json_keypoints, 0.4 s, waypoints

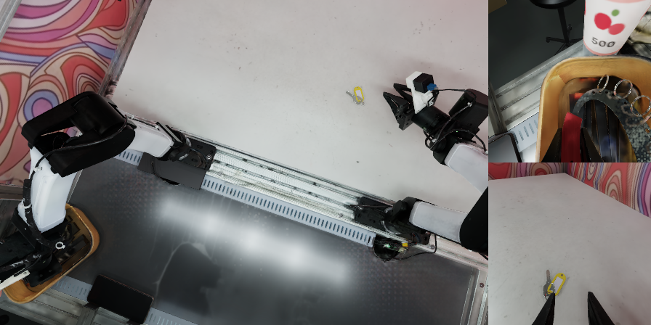R 304 -183 100, 52 75 -40, 83 -55 5, 30. L -406 499 92, -61 28 -75, 51 85 -10, 18. Camera -113 76 882, 15 5 -99, 33 -95 0
{"right": {"points": [241.3, -273.4, 148.0, 283.2, -169.1, 99.1, 325.1, -196.8, 101.6]}, "left": {"points": [-333.3, 465.8, 181.6, -396.1, 515.4, 90.1, -415.8, 482.6, 94.0]}}

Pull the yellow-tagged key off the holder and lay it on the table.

{"right": {"points": [234.6, -278.7, 153.8, 271.2, -173.8, 102.1, 313.1, -200.2, 101.9]}, "left": {"points": [-330.7, 466.2, 152.1, -395.3, 511.2, 61.0, -406.2, 494.5, 62.7]}}
